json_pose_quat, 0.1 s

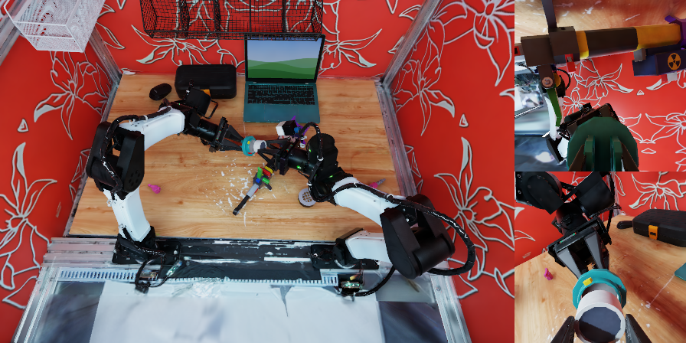R 277 -53 183, 46 87 -19, 83 -49 -27, 40. L 307 20 152, -22 -93 -31, 94 -29 19, 26. Camera -154 -33 869, 46 0 -89, 2 -100 1
{"right": {"position": [0.277, -0.053, 0.183], "rotation": [0.401, -0.707, -0.303, -0.497], "gripper": 0.040}, "left": {"position": [0.307, 0.020, 0.152], "rotation": [0.408, 0.681, 0.435, -0.424], "gripper": 0.026}}

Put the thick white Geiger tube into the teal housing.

{"right": {"rotation": [0.402, -0.707, -0.303, -0.497], "gripper": 0.035}, "left": {"rotation": [0.407, 0.682, 0.436, -0.423], "gripper": 0.015}}
